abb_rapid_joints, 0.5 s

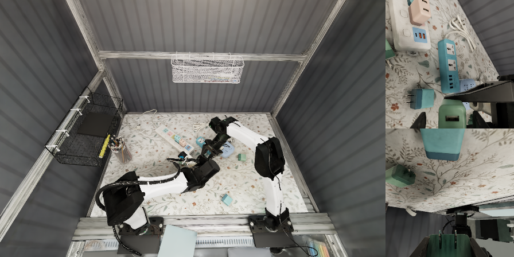R joints 29 125 105 -74 -43 80, 300 -2 128, -38 58 -72, -80 -60 -5, 39. L joints -63 89 52 -11 -45 -95, 278 25 150, 84 -10 -53, 38 -58 72, 48. Camera -112 80 887, 63 -2 -78, -2 -100 1
T_ROB_R: MoveAbsJ [29.3,124.6,105.3,-73.6,-43.2,80.4], vmax, fine, tool0;
T_ROB_R: g_MoveTo 39.2;
T_ROB_L: MoveAbsJ [-62.6,88.8,52.0,-10.6,-44.8,-95.5], vmax, fine, tool0;
T_ROB_L: g_MoveTo 47.6;

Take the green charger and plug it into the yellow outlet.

T_ROB_R: g_MoveTo 0.0;
T_ROB_L: MoveAbsJ [-62.1,90.5,53.2,-10.2,-44.2,-95.0], vmax, fine, tool0;
T_ROB_L: g_MoveTo 47.5;
